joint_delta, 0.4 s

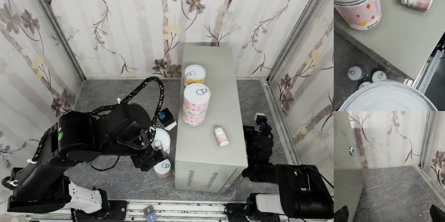R joints -1 79 9 67 7 2, 355 -327 163, 99 -12 -8, -12 -99 -3, 94. L joints -69 80 122 -93 -5 -7, 115 58 411, 31 -54 -78, -87 -50 0, 74. Camera -118 14 926, 56 3 -83, 3 -100 -2

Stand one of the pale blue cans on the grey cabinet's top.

L490552536519491487484
